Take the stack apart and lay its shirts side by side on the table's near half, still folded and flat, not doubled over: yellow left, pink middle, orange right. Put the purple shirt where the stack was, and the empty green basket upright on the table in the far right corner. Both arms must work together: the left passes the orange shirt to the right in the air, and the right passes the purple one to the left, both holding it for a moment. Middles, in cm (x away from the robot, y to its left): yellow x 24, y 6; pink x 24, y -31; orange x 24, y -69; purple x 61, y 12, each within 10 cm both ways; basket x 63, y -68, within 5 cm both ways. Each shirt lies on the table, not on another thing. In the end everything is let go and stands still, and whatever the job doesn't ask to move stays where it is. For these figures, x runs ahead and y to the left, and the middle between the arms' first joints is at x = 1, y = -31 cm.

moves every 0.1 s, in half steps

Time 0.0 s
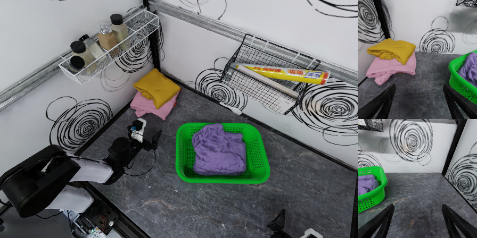C558 R599661252561513578579498438094 L471661342549518585587496451093

R483526502479488505500 L500514500497506514500
R467552502458476509500 L501528498492514527500
R443542505435454506494 L496528507493522546493
R425524507424438502494 L493516517495530559493
R424488513423430490492 L491496529501534564491
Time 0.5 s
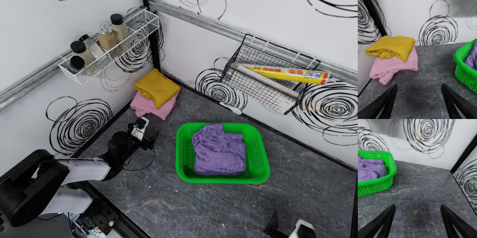C558 R594662253549530582587487452089 L470664344550529582584509446087

R423480512424428485495 L491492529502536567494
R421492511423428483493 L489494528502536567492
R420492509425428479500 L487496527502536567494
R408494514431424476493 L485494531503538565492
R406496517435422473500 L484490533504538564494
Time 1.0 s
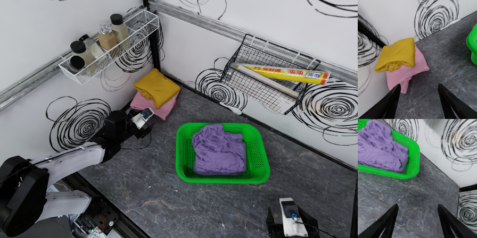C558 R583650260520558579592461505077 L467658354549545575561543434072

R410508514437422470494 L485494535505540562492
R415510513440422467500 L485504535502540563495
R419514510442424464494 L485512535499542564492
R422516510443424462495 L484508537500542562494
R424520509444424460493 L484506537501544560492
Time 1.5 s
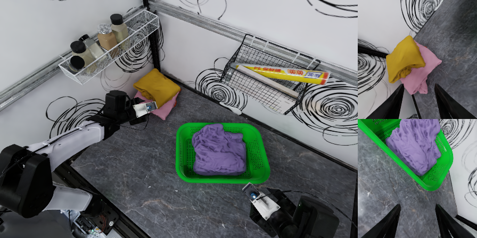C558 R567649268500580560566454560068 L464655365544559567526563427060

R429522504444424460495 L484508537502544558495
R429522504444426460494 L484514537501546557492
R429520504446426461500 L483516539499546556495
R431514513453434465494 L484516541498546554492
R437512515459442471500 L483514543498546554495
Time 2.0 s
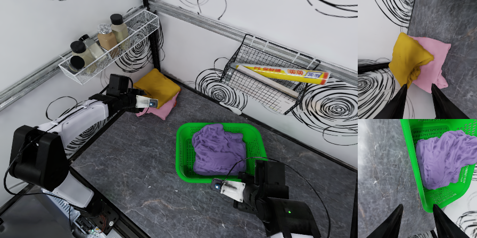C558 R553652276498593537524464590060 L462655375538570560489568428049

R453508511470460479500 L483512543500538546494
R465504506480472487500 L483510543498532540500
R484502491486484492500 L487508532498522529500
R492500489489492494500 L491504525499514518500
R496500486491494495500 L491506509497508510500
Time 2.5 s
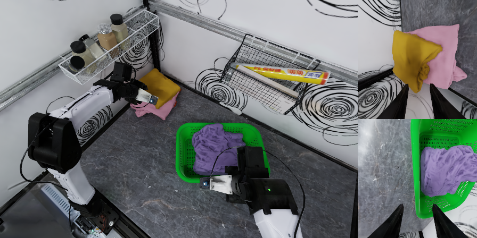C558 R547652281500596529505472596058 L461655385533576556462565434043

R497502489492496498500 L492506502494504506500
R496500491494496499500 L493506501495502504500
R496500491494496499500 L493504501
R495500493494496499500 L493504501
R496502495 L493504501
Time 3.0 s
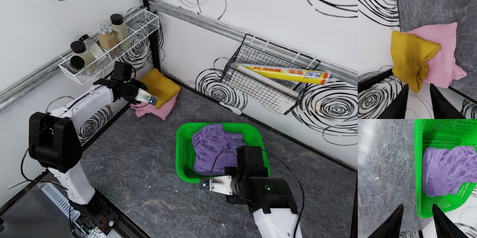C558 R546652280500596526504474596058 L460656385532577555459564435043

R497502496 L495504502
R499502497 L497504501
hold
hold
hold
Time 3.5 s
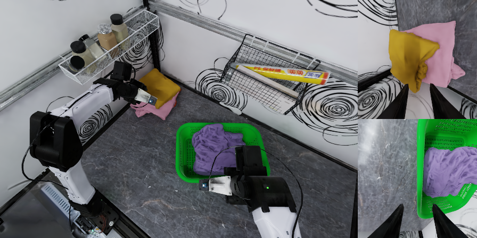C558 R546652279500597525503475597058 L460656385532578554459562434043

hold
R501510514504500500500 L506506510498500499500
R502520526509500500500 L508514518497498501500
R504544539509500500500 L516528534
R505566541507500499500 L522538539495498502500
R505580537 L523542538497500501500
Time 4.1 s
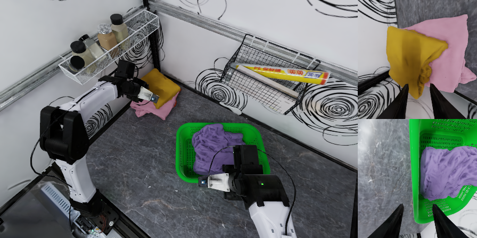C558 R546658283500596527503473596058 L461661391531579553459561433043

R505580532 L521542532
R504572525503500499500 L515538515
R506566519502500501500 L511532508
R503554511500500500500 L510524503503498499500
R504544502497502501500 L506528497
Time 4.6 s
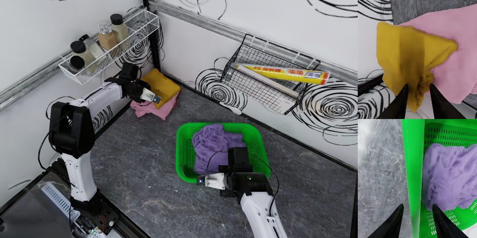C558 R546671286500597526502474597058 L462667394531579552459561432043

R504528502499502502460 L506526494499498502460
R503518499500502500460 L505524491497498501460
R504514497500502500462 L507520492497498501478
R503512499500502500482 L507522488496500500480
R503512499500502500484 L505524487495500502481
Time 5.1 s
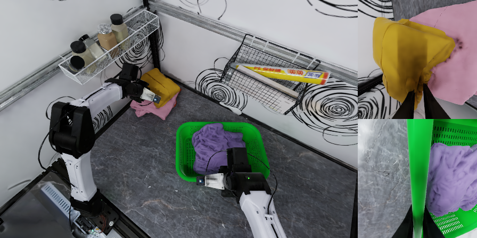C558 R546672286500597525502475597017 L462667395531578554459562433018

R503512499500502500484 L506526485493500501482
R503512499500500500484 L504526484493500501483
R503510499 L504526484493500501490
R504502493497502501490 L500516470490500501490
R503494486495502502490 L496506457487500502490
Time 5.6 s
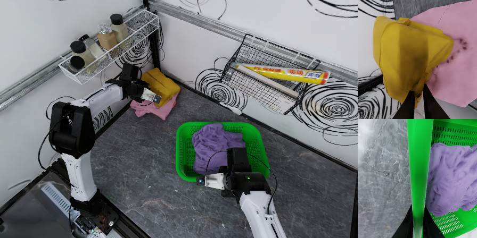C558 R546672286500597525502475597017 L463667396531577556459564435017

R503474486 L490484440485500503490
R503456486 L487464424485500503490
R503444495499500502490 L486450431488498500490
R503440506504500500490 L490442444496500500491
R503450515509502500490 L497440473504500497491
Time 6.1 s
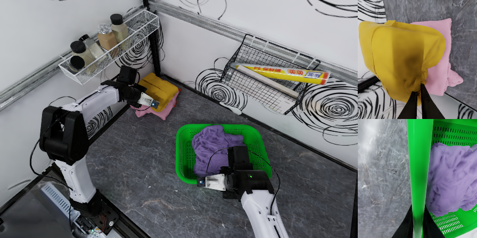C558 R546669283500598520502480598017 L460666385529583548458556429009

R502456522512502500490 L502440492509500496491
R504462525513502501490 L504444502512500495491
R504466525513502501490 L504446505514500496491
R503466527515500501490 L503444506514500496491
R503464527516500500490 L503444506514500496491
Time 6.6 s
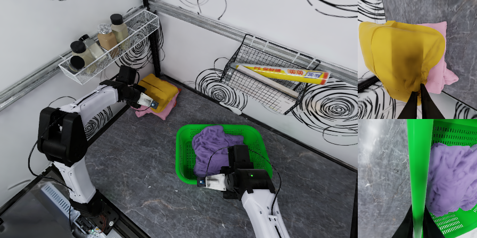C558 R546668283500598519502481598017 L460664383529583547458555428009

R503468527516500500490 L503448506514500496491
R502474522513500501490 L503462506511500497491
R501480514511500501490 L503480506506500497491
R500482509509500500490 L502494508
R499484506506500501490 L502500508
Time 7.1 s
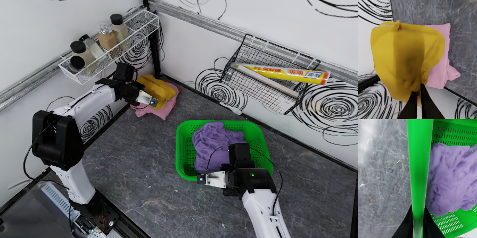C558 R546666286500597523502477597017 L460659383530581551459559431009

R498486504 L502498508
R499486502 L501500507
R497488501 L502500505
R499490502 L500500504
R497496501
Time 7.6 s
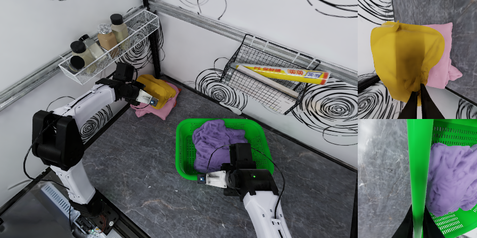C558 R546664286500597525502475597017 L460658384530580552459560431009

hold
hold
L504504502
L502502501
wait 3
L502504501
L500506500
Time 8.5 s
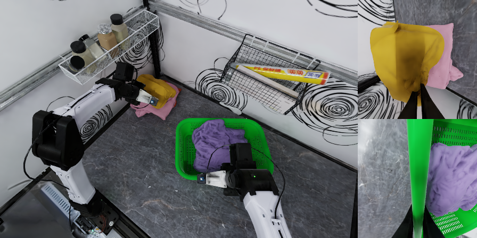C558 R546664286500597525502475597017 L461658384531580552459560432009

L500506500
L500506500
R518502496500504500490 L495502484
R535502494 L491498470502500501491
R583504482500514500490 L477500421499500502491
R625504473498522499490 L464496378
R655506462499530497490 L453492349495498504491
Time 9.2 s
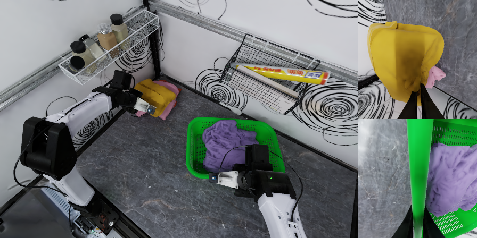C558 R559663285501596526511474596017 L457662372530582549458557429009

R665508456497532496490 L451490348496500507491
R658512452496530498490 L448510349492500510491
R651512453494528499490 L443536341483500514491
R648514455495528502490 L439552341478500515491
R649516461494530503490 L439558346477500517491
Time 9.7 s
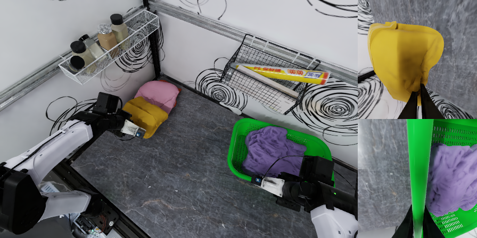C558 R594661276510596527535472589017 L449663343528585545457553427009

R653526466494530503490 L438560354477500517492
R653534466493530505490 L437562361478502520492
R633550466492526507490 L439562371478502520492
R613558468491522509490 L438564377478500520492
R563568480491512509490 L436568380478500520492
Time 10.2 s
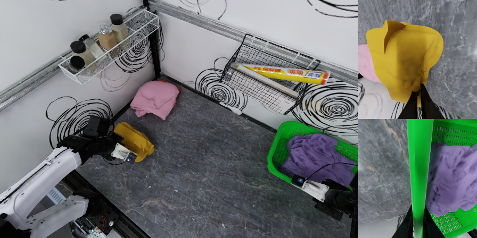C558 R624663271517595525553469579017 L441671322523590537453543423009

R527572492492504507490 L434574375473500520492
R496564498492498507490 L437578379472500519492
R487558499493496508490 L443574384470498518492
R487552499493496508490 L456560410476500514492
R487546499493496508490 L468542434483500511492
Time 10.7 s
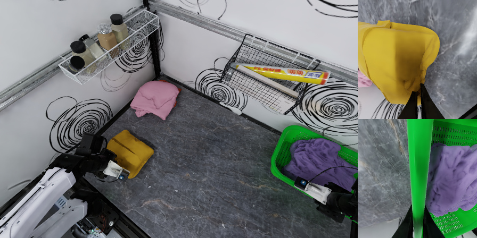C558 R628668269517596523556471578017 L432681306517594529452534419009

R488540500493496508490 L475530454488500509492
R488540500494496506490 L482524463489500508492
R488540500493496508490 L483524465489500508492
R488540500493498508490 L484524466487500507492
R488536500493498508490 L484524466487500507492
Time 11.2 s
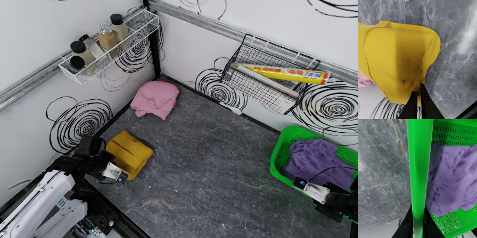C558 R628670269516596523556473578017 L431681305517594529452534419009

R491528500494498506490 L484524466487500507492
R492516498 L487518470489500508492
R496504498 L491512479493500505492
R495504497 L495506488
R495504497 L498504495
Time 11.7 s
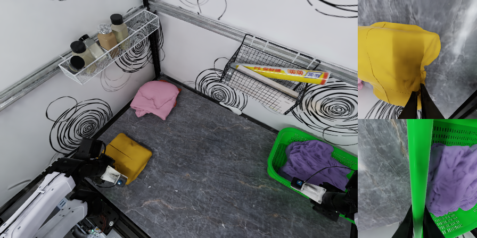C558 R627672269514597522555474579017 L430684301514596525451529417009

R495504497
R495504497
R495504497
R495504497
R497504496
R495504497
R496502495
R496502495
R497502496
R497502496
R496502498
R497502496
R497502496
R496502498
R497502496
R497502496499500502536 L500500500500500500524
R496502498499500502536 L500500500500500500524
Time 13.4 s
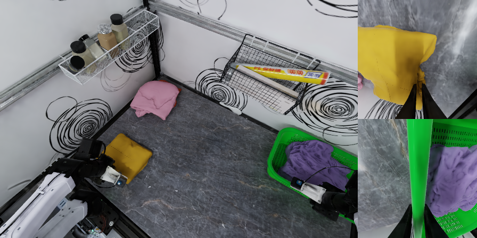C558 R627672270513597522555474579037 L430684301514596525451529417022

R497502496497500501528 L500500500500500500519
R502502492
R504502493
R506502494
R507502495
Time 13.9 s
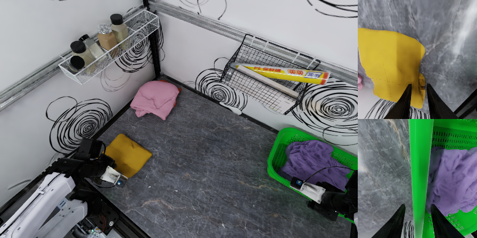C558 R626672270512597523555474579051 L430684301514596525451529417032

R500490488495502497500 L500488488495500502500
R491478479493502501500 L496476477489500503500
R490440481498500499500 L496432486493498501500
R493402485503500495500 L499394502500498500500
R481360494526504498507 L513370530513494493509
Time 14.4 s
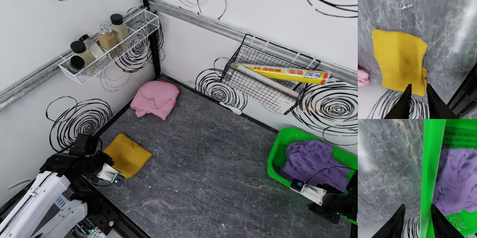C558 R625669267511598519556479580053 L430673302514595526452530418034

R461334497545508504507 L526370544517490489509
R451334505574512506510 L557386604543486476515
R454352518594516508506 L582398663570484463510
R460388519599518511508 L595418689585484458515
R468404526602518510506 L599420698594484453511
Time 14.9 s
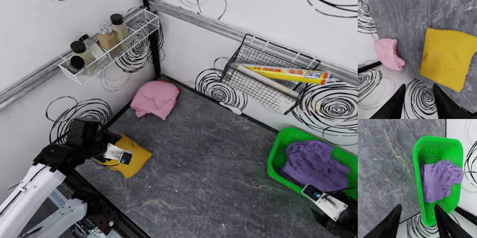C558 R613648263509584553564454562067 L442656323526580555462560430057

R468410526602518510509 L596422687592484452516
R465402522603518508506 L594414682593484451510
R466392516602518506508 L589420670589486453515
R465388510601518503505 L585430656584488455510
R464406503589516503507 L570466630569492462512
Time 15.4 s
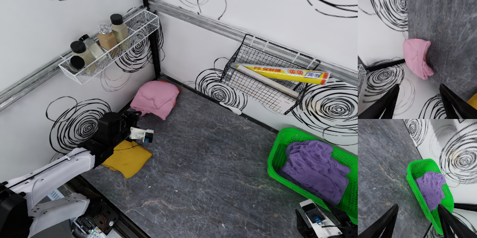C558 R602645260513552585577441525079 L459659351535549580478587456081

R462424498578512504505 L558498607553494470507
R471442498556508501500 L539520578539494478507
R479452500539504499500 L526528560529496484500
R493448505530500496500 L519522545523496487500
R499448506522500494500 L513522535516496491500
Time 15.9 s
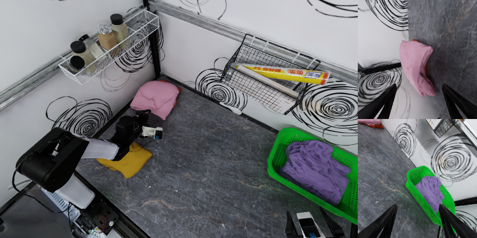C558 R597645258516534593581442507082 L465675362536541584482591463089

R499452506518498492500 L508508527514496492500
R500456504515498493500 L507498524511496492500
R500458504515498493500 L506482522511496492500
R498460504514498492500 L505476521511496492500
R499466502513498493500 L505474521511496492500
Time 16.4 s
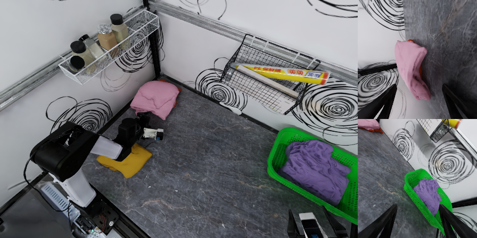C558 R597641259516529594580440504082 L465679362536541584482591463089

R499478502507500495500 L506474519511496492500
R502492501 L506476519511498492500
L506476519510498494500
L505480516509498496500
R501504498 L504486509506498497500
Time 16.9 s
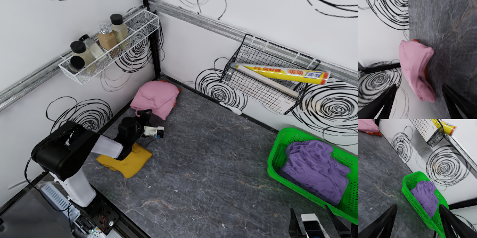C558 R597638259516526595579439503082 L466677365536537586485593467089

R501504498 L500496504
R501504498
hold
hold
hold
L503506506
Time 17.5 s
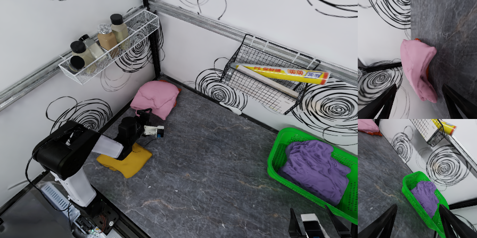C558 R596639259516526595579439503082 L466676365536536586485593468089

L507512515
L515516531
L520516543497500501500
L521508548
L520504547
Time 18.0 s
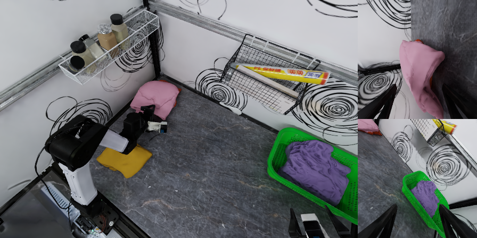C558 R597639259517526595579439503082 L470677373536534587486594469089

L514508533
L510516519494500503500
L503516504491500504480
L499510497491500504480
L497502496492500502466
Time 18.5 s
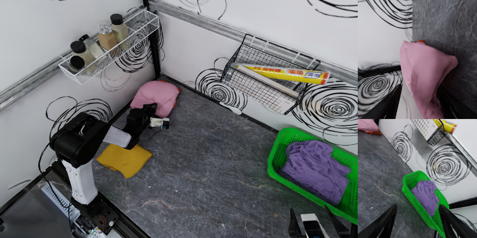C558 R597639259517526595579439503082 L471678377536535586486593468064

L496490498495500502476
L498480499497500501464
L497484494494502503476
L497486494494500503462
L492504489488500505475
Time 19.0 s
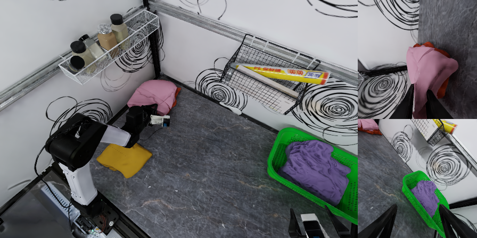C558 R597639259517526595579439503082 L473672378537532587487595471022

L491506488487500507478
L491502488487500507478
L489490474482498508478
L489478458479496509490
L495458456485498506490
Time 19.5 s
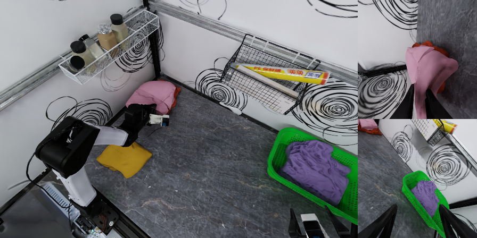C558 R597639259517526595579439503082 L472669375536537586485593466022

L501444462494500503490
L500464470
L497482480
L496494486
L497494489
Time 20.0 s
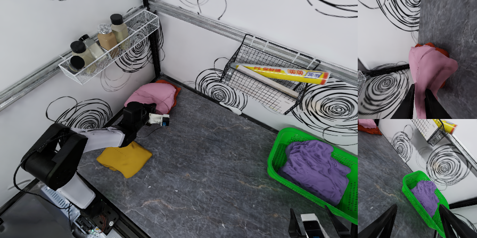C558 R597639259517526595579439503082 L472664372536540585484592464020

L496490491
L498488492
L498488492
L498490495
L499494497
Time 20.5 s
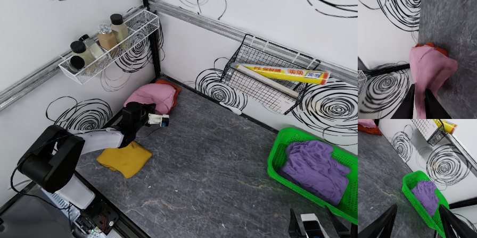C558 R597639259517526595579439503082 L472663371536540585484592464020

hold
hold
hold
L509502487
L520504477497500501490
L549504445494502503490
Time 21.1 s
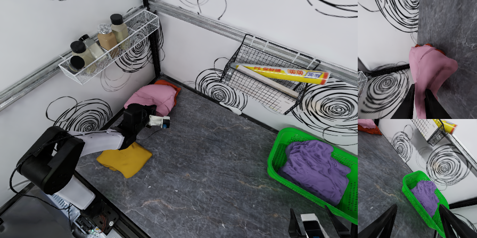C558 R597639259517526595579439503082 L474663369535541584482591463020

L572502423494504503490
L593502401491508504490
L596506395491508504490
L595510397489506503490
L592510398490506506490
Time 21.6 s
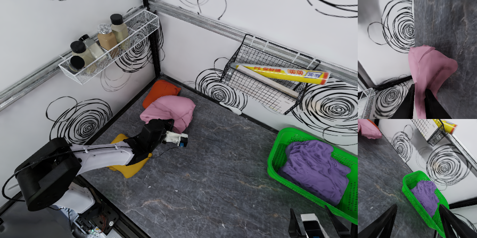C558 R597639259517526595579439503082 L496663346545545577475589463020

L594506399491506504490
L597496403492506502490
L594494399493504501490
L585504394494502503490
L570518385492500507490
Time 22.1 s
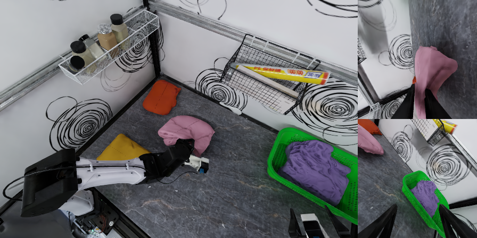C558 R597639259517526595579439503082 L516661323553547570470588463020

L557526379492500510490
L538528373492498510490
L527528371493496508490
L509532371493494508490
L499536374495492509490
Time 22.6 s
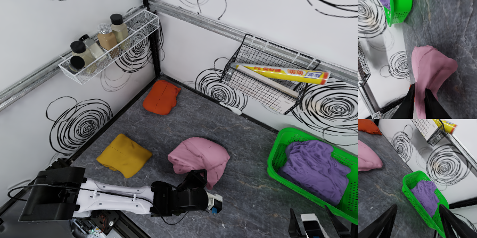C558 R597639259517526595579439503082 L526664289558553562464585461020

L480540382494490511490
L470542388494490511490
L457544399494488511490
L451544407496488511490
L453540419498490512490
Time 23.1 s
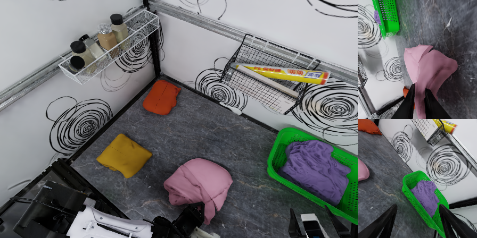C558 R597639259517526595579439503082 L522670262558558557459581458020

L458536431499492511490
L470530454500494509490
L481526469501494507490
L489524487499494506490
L496522495499494506490
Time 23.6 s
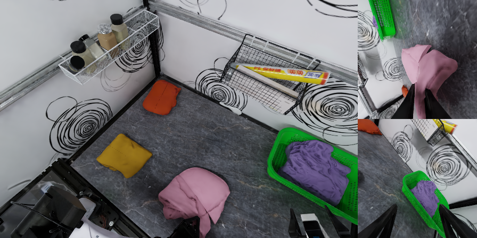C558 R597639259517526595579439503082 L517672253557559557458581459020

L496522500499494506490
L496522500499494506490
L496522500499494506490
L496522500499496506490
L496520500499496506490
